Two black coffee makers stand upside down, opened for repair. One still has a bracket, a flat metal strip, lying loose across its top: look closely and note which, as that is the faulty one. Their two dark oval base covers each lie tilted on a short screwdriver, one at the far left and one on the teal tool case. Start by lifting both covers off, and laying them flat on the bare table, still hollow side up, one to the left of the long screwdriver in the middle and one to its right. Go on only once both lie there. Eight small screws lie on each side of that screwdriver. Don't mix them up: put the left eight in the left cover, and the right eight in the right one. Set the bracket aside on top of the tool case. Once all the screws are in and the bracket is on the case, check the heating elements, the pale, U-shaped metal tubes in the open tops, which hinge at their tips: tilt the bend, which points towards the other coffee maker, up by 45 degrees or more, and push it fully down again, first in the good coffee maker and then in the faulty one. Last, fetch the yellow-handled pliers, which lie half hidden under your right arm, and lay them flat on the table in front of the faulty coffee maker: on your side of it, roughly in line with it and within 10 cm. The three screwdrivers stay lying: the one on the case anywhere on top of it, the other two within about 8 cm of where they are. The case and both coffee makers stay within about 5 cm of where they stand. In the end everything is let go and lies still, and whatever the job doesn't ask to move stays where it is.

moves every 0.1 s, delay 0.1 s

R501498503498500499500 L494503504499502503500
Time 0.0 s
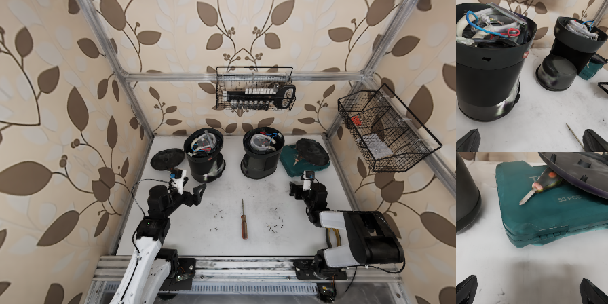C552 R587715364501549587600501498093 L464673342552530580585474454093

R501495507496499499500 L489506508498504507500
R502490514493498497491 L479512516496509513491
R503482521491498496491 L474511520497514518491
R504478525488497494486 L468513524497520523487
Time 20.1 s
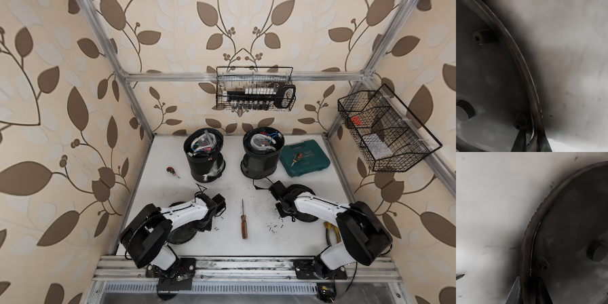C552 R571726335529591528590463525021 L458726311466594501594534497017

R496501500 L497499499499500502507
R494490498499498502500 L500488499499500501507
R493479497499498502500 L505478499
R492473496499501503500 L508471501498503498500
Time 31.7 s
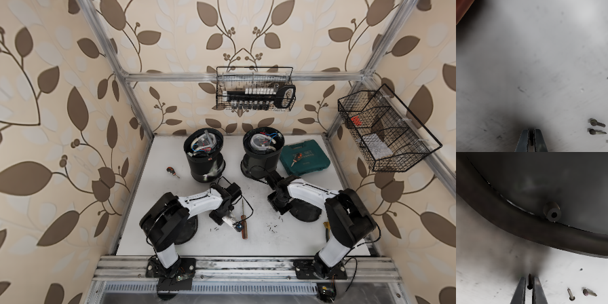C552 R555728334500600500554500416004 L490727322500600500435500424004

hold
hold
R500501500500500500506 L498500500500500501506
R500492500 L498487500
R500483500 L498474500
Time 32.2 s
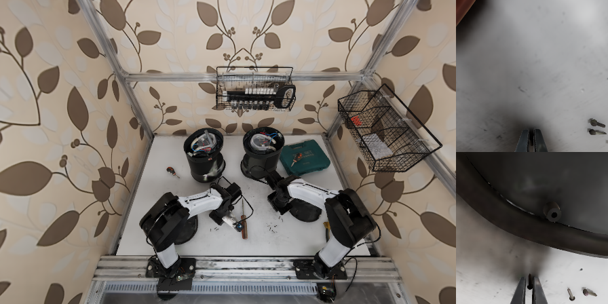C552 R555728334500600500554500416004 L489727322500600500435500424004

R510470501 L478466494
R519458502500501500500 L461460491502499498500
R534461504502502501500 L440468485503499498500
R546469504502502501500 L427481479
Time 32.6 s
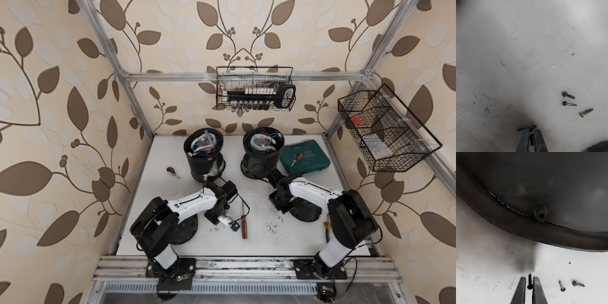C552 R559722335500600499552499414004 L479718320500600500438500421004

R552485501 L424495476
R553497497499498500500 L426500477500505500500
R536507496499496500500 L448509485501506499500
R519511499502495501500 L470518492501508499500
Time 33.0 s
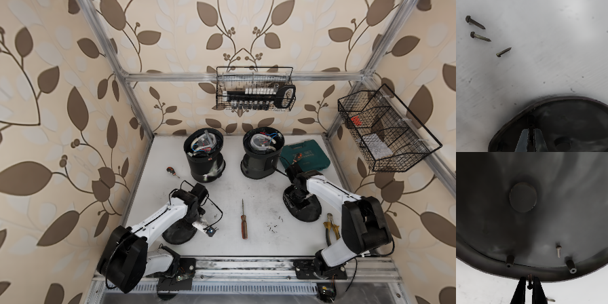C552 R576722335501600496546496411004 L454719312499600499444499417004

R504510503504495501500 L490520498501509499500
R499509506505496502500 L499517506503507498500
R499503508504498501514 L503507511505505498514
R499500507503498501512 L504502512506504498513
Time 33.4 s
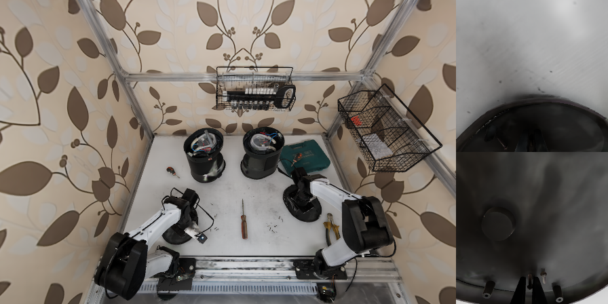C552 R578726334500600498549498413008 L451725309498600496439495421008

R499497505502498501508 L503499510505503498508
R500495504 L502499508504502498500
R500495503 L502498506503502499500
R500495503 L502498505503502499500
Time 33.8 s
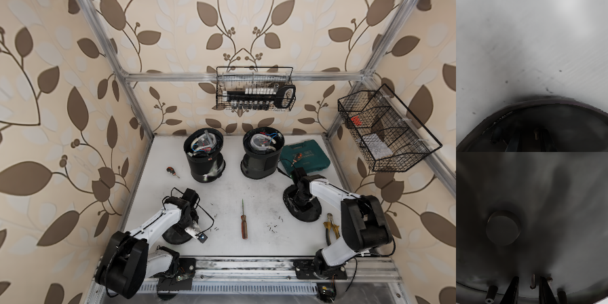C552 R577727335500600498550499413016 L451725310499600498438498422017

R499484502 L502486506502502499500
R498473501502500501500 L503474506502502499500
R483467489502501501500 L517468522502502499500
R469464477502502501500 L530468536
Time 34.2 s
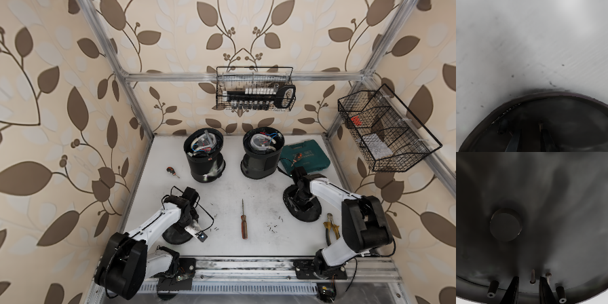C552 R577723335500600500550500414016 L453720313500600501436500423016

R455475462500503501500 L542481545499502500500
R451486455499506500500 L546492549498501501500
R452498452498509500506 L546500549498500500506
R455505450497511500506 L547502552500499500506
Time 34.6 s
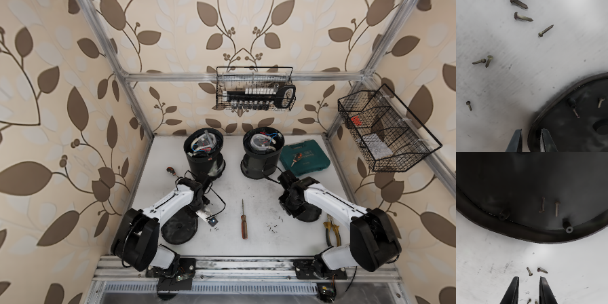C552 R559717323499600501555502417018 L467717329499600499432499427018

R469513465498512500500 L535511539
R482519479500512500500 L525520526
R492519492501510501500 L511521510
R496518498500508501500 L507518505
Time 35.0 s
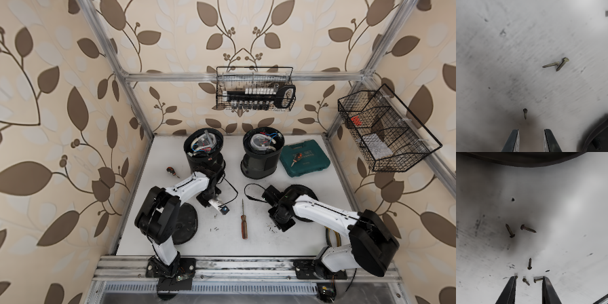C552 R552722314501600499550499413021 L475722339499600499432498426022

R496511500501505501500 L505510503
R496506501501503501500 L504506501
R497502500 L503504501
R499501498 L502504500
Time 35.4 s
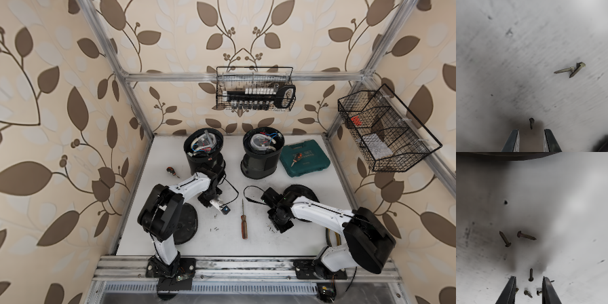C552 R551725315500600500548501412021 L476724340500600501433500426022

R500501497 L502504499
R500501497 L502503499
R500501497 L501502499
R501501498
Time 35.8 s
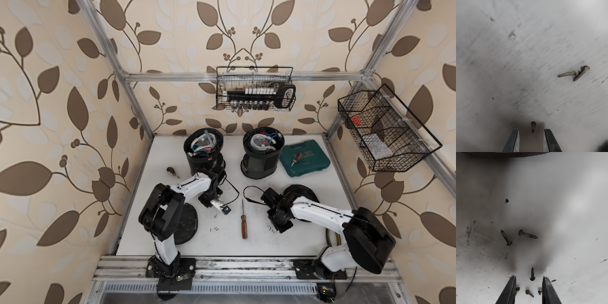C552 R551725314500600501547501412021 L476725340499600500433500426022

R501501498
hold
hold
hold
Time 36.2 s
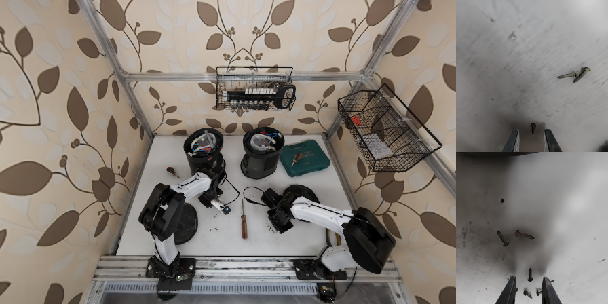C552 R551725314500600500546500411022 L476725340499600500433500425022

R500503499 L499503499500503499500
R499507498499498501500 L498507497500504499500
R499508498 L498508497500504499500
R498508499 L500506499500504499500
R497505500 L502503502500503499500
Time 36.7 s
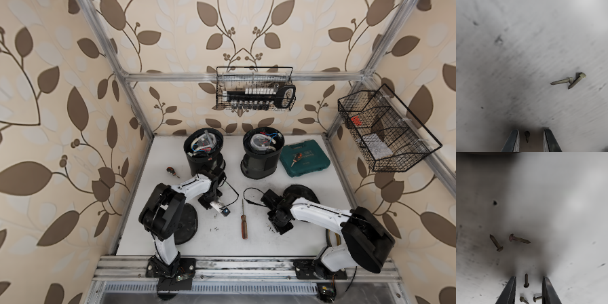C552 R552727313501600499546499411022 L476727339499600500432499427022

R497503501 L502503502
R497502501500499501495 L501502501500502499495
R497501501500499501495 L501500501500502499495
R498501500500499501492 L501500500500502499492
